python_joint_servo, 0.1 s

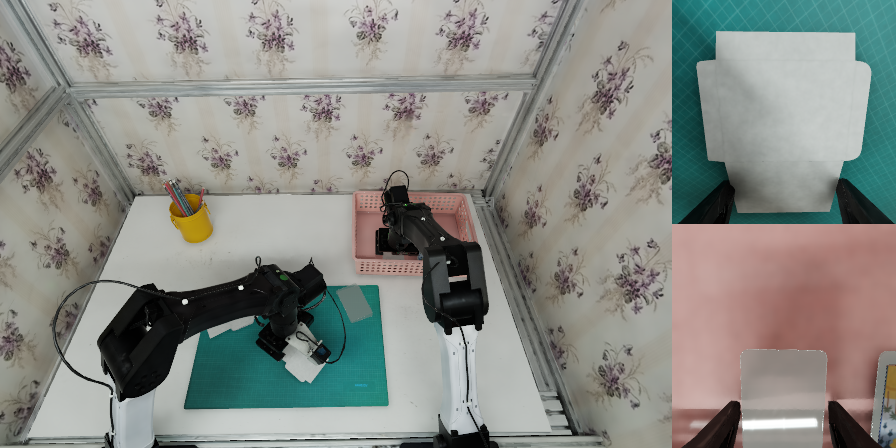R joints 7 133 104 -44 4 10, 509 -243 22, 31 -2 -95, -5 -100 0, 60. L joints -49 115 82 -58 1 79, 240 34 32, -2 1 -100, -80 60 3, 68. Camera -115 -77 881, 64 0 -76, -1 -100 0
right.servo_j([0.116, 2.313, 1.814, -0.776, 0.064, 0.177])
right.gripper.move(0.060)
left.servo_j([-0.848, 2.001, 1.426, -1.021, 0.011, 1.382])
left.gripper.move(0.068)

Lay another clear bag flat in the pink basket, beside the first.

right.gripper.move(0.057)
left.servo_j([-0.829, 2.018, 1.414, -0.978, 0.011, 1.395])
left.gripper.move(0.065)
